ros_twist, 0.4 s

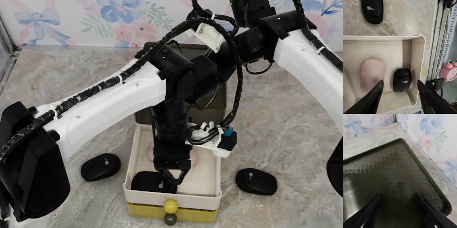R 455 -29 222, 34 58 -74, 86 -50 0, 73. L 237 15 157, -20 -12 -97, -98 6 20, 67. Camera -111 11 778, 61 3 -79, 4 -100 -1

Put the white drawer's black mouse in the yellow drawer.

right_twist: {linear: {x: 0.000, y: 0.000, z: 0.000}, angular: {x: 0.00, y: 0.00, z: 0.00}}
right_gripper: {position: 0.072}
left_twist: {linear: {x: -0.028, y: 0.014, z: -0.055}, angular: {x: -0.02, y: 0.00, z: 0.02}}
left_gripper: {position: 0.068}
